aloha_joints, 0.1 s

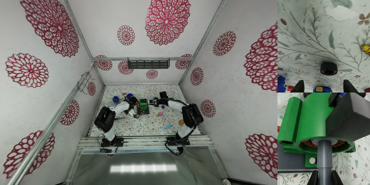R joints 17 100 59 -12 -42 -71, 357 -71 107, 24 77 -59, 91 4 42, 18. L joints -32 98 62 -47 -19 103, 300 181 58, 29 22 -93, -70 71 -5, 55. Camera -137 65 878, 65 -1 -76, -2 -100 0
[-0.562, 1.708, 1.088, -0.826, -0.340, 1.798, 0.59, 0.305, 1.743, 1.030, -0.215, -0.737, -1.235, 0.19]

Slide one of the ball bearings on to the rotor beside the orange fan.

[-0.559, 1.724, 1.108, -0.871, -0.426, 1.804, 0.60, 0.303, 1.744, 1.033, -0.222, -0.736, -1.234, 0.00]
